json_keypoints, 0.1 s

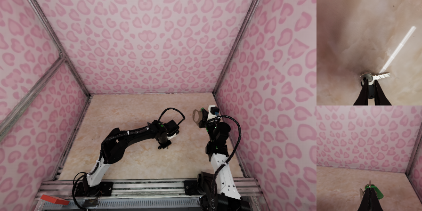R 339 -325 273, 99 14 -2, 14 -99 -1, 1. L 253 -101 27, 9 -13 -99, -87 -50 -1, 10. Camera -118 -65 885, 64 0 -77, -1 -100 -1
{"right": {"points": [220.1, -342.0, 275.0, 337.5, -314.9, 273.3, 340.5, -336.1, 273.1]}, "left": {"points": [243.1, -85.8, 145.6, 240.5, -108.6, 26.9, 266.3, -93.7, 27.2]}}

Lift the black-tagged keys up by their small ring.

{"right": {"points": [220.1, -342.0, 274.9, 337.6, -315.6, 273.5, 340.3, -335.4, 273.3]}, "left": {"points": [243.4, -86.1, 139.7, 239.6, -109.4, 21.1, 265.4, -94.7, 21.1]}}
